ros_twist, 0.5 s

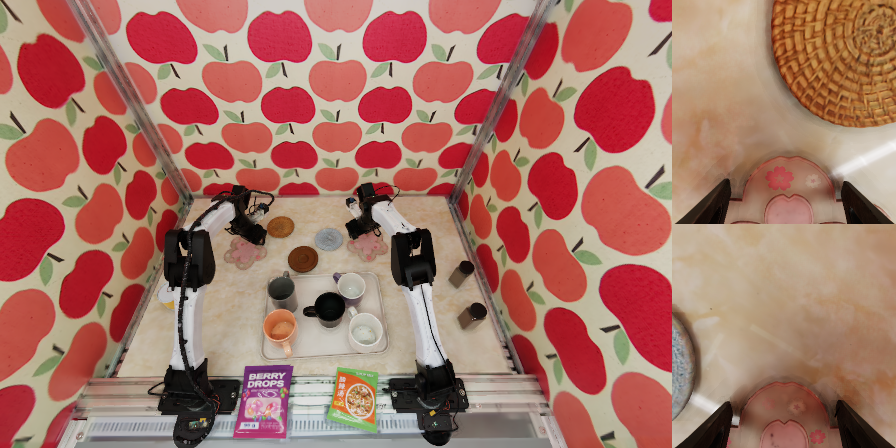R 544 -151 14, 30 18 -94, 52 -86 0, 77. L 513 247 14, 20 -11 -97, -51 -86 0, 77. Camera -126 -50 868, 64 -1 -77, -1 -100 1

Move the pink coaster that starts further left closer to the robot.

right_twist: {linear: {x: -0.001, y: 0.002, z: 0.000}, angular: {x: 0.01, y: 0.00, z: 0.00}}
right_gripper: {position: 0.068}
left_twist: {linear: {x: 0.000, y: -0.002, z: 0.000}, angular: {x: 0.00, y: 0.00, z: 0.00}}
left_gripper: {position: 0.068}
